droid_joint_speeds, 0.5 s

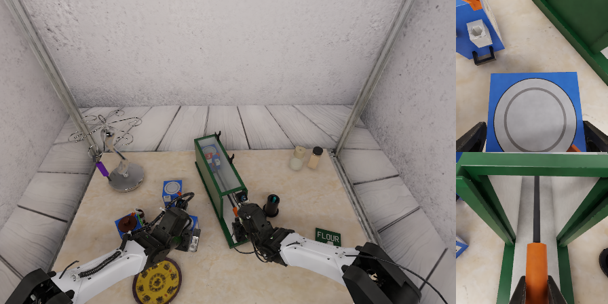R joints 41 91 47 2 15 14, 342 -67 95, 71 27 -65, 35 -94 -1, 20. L joints -36 82 43 -15 -12 -17, 308 129 77, 60 -16 -79, -26 -97 0, 94. Camera -75 5 863, 69 -4 -72, -4 -100 2

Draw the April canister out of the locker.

[0.00, 0.04, -0.05, 0.11, 0.00, 0.00, 1.00, 0.00, 0.00, 0.00, 0.00, 0.00, 0.00, 0.00]
